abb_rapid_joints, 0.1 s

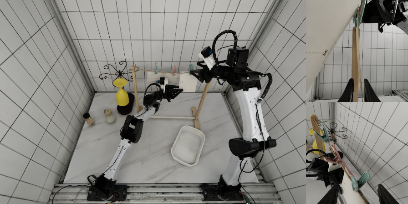R joints 8 109 144 -57 -34 -29, 456 -145 474, 68 66 -33, 74 -63 24, 58. L joints -28 161 138 80 56 -52, 477 -99 309, -11 -87 48, -99 13 1, 15. Camera -117 67 896, 64 0 -76, 0 -100 0
T_ROB_R: MoveAbsJ [7.8,109.5,143.8,-57.4,-33.8,-28.6], vmax, fine, tool0;
T_ROB_R: g_MoveTo 58.4;
T_ROB_L: MoveAbsJ [-27.8,161.4,137.8,80.4,55.6,-52.3], vmax, fine, tool0;
T_ROB_L: g_MoveTo 14.6;

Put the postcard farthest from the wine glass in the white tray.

T_ROB_R: g_MoveTo 57.4;
T_ROB_L: MoveAbsJ [-27.9,161.8,138.1,80.2,54.9,-52.3], vmax, fine, tool0;
T_ROB_L: g_MoveTo 13.9;
